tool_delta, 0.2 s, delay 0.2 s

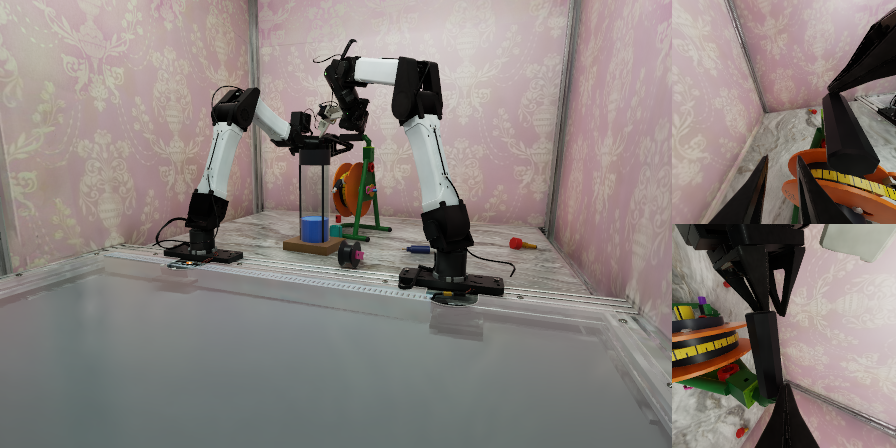R 78 -59 1236, 31 53 79, 33 -84 43, 0. L 41 -8 1322, 97 7 -21, -22 21 -95, 29. Camera 273, 0 19 98, 100 0 0

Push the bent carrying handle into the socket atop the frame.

R502507494503503501501 L500500500500500500499
